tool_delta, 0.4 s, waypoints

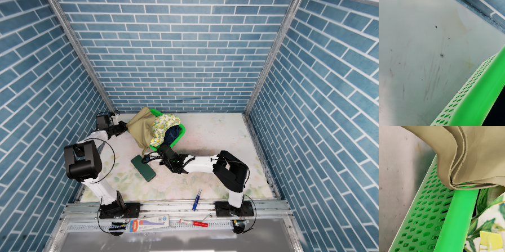R -173 741 431, -56 50 66, 7 -77 64, 16. L -414 741 623, 30 58 76, 79 -59 14, 19. Camera 879, 1 76 65, 100 -1 0

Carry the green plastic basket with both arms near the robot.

R526497454480476508484 L492590520467483519481
